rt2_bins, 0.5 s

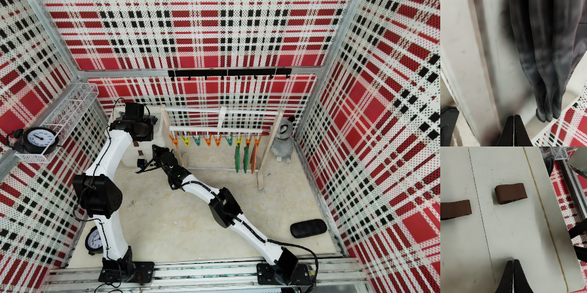R 503 274 179, 78 62 5, 12 -23 96, 0. L 545 285 252, 70 2 -71, 71 -1 70, 0. Camera -122 -62 885, 67 1 -75, 1 -100 0

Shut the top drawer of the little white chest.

0 115 132 134 122 131 132 255 139 129 152 127 108 128 255
